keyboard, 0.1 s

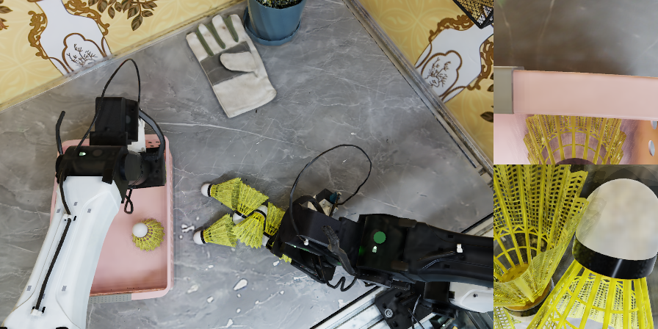R 74 703 71, -44 90 3, 81 41 -43, 64. L -192 682 225, -2 95 30, 100 -1 10, 45. Camera 745, 0 95 33, 100 0 0

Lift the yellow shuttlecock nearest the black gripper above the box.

R> x10
